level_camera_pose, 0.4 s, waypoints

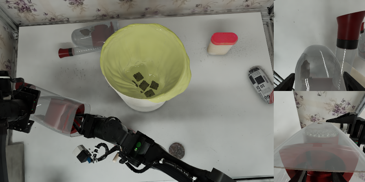R -222 779 122, -91 19 37, -25 -96 -13, 41. L -353 769 153, 1 97 24, 26 -24 94, 81. Camera 1013, -3 97 26, 100 3 0
R444695280409519537475404487041 L412692288501597524526476594081

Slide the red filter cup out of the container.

R441695280409519537475404487035 L412692288501597524526476594040
